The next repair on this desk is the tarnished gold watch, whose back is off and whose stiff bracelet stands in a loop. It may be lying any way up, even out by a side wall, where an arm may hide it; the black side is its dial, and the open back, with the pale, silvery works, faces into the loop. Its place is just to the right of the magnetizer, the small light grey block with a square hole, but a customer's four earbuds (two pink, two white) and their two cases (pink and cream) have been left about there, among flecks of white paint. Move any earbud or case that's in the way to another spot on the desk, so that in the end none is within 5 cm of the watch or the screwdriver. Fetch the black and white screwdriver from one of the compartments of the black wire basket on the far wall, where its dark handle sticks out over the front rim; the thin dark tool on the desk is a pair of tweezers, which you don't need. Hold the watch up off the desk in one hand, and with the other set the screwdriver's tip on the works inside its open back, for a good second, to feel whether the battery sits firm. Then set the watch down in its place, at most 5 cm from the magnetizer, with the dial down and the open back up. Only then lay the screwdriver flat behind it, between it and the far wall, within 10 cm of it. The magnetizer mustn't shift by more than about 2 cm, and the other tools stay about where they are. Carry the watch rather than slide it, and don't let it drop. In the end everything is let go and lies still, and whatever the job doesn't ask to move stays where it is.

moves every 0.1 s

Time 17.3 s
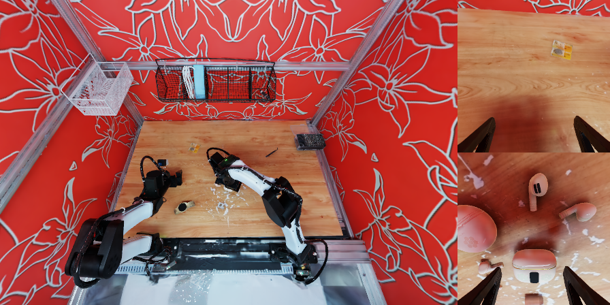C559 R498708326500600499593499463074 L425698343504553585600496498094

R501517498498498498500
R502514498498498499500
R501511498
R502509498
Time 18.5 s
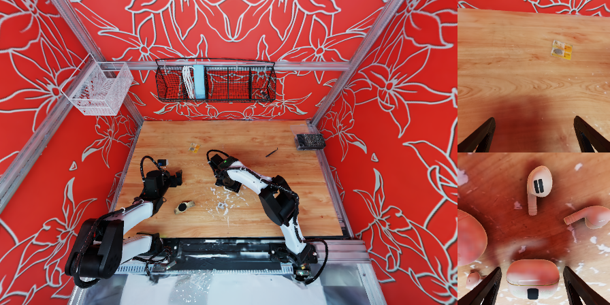C559 R498712325502600498593497464074 L425698343504553585600496498094

R500500499500500500460
R500500499500500500460
R500500499500500500460
R500500499500500500460
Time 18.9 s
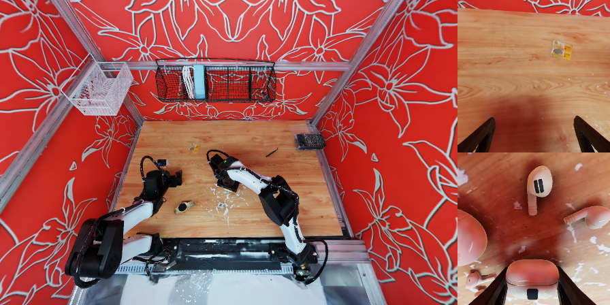C559 R498712325502600498593497464054 L425698343504553585600496498094

R500500499500500500460
R500500500500500500460
R500491499
R500481499
R506468505
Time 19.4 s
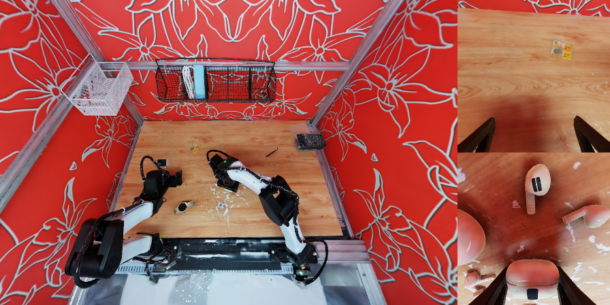C559 R499712325503600497593496465054 L425698343504553585600496498094

R511455511
R519458524
R529466531502501502490
R535476532
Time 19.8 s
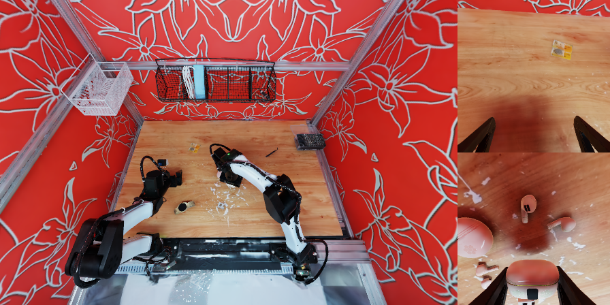C559 R503705330504600496593495465054 L425698343504553585600496498094

R536479533
R532481534503499502490
R529484533503498502490
R531491534502498502490
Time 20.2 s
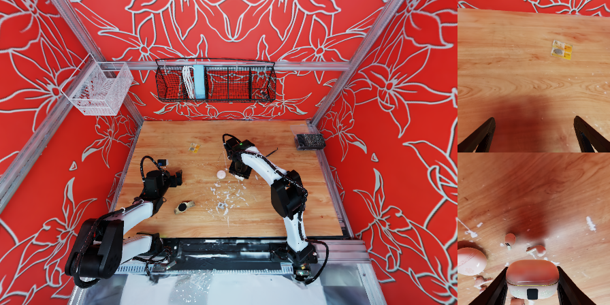C559 R514702339502600497593497464054 L425698343504553585600496498094

R531498532
R529502529
R518498521
R509501515
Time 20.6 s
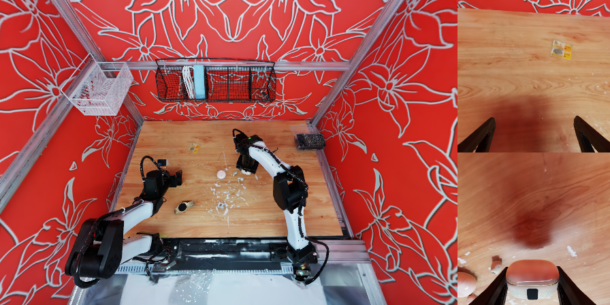C559 R522705346503600495593495464054 L425698343504553585600496498094

R503504510503499501490
R502508509503500501490
R502512508
R503511508
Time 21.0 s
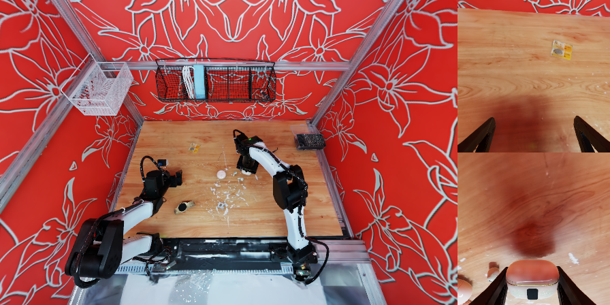C559 R522708347503600495594496465054 L425698343504553585600496498094

R502507509
R501505509503501501490
R501505508503501501490
R502507506
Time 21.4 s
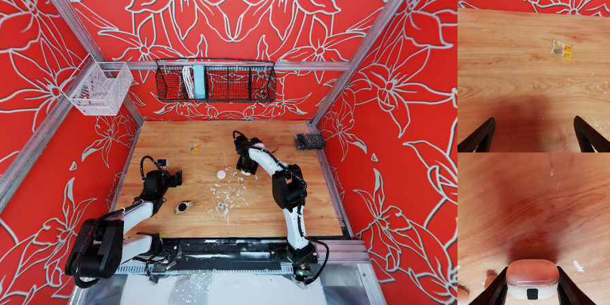C559 R522710347502600496594496465054 L425698343504553585600496498094

R502508506
R502505507
R502501508
R502500508
